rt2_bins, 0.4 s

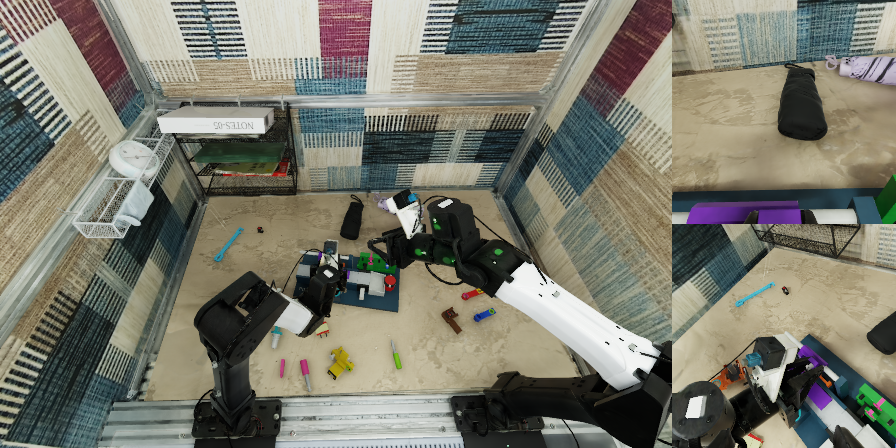R 297 -32 304, 53 70 -48, 63 -70 -33, 52. L 389 73 95, 94 -20 -28, -20 -98 0, 18. Camera -109 69 863, 63 0 -78, -2 -100 -1

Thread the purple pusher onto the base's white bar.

0 128 128 128 128 128 128 104 126 119 128 128 128 127 210
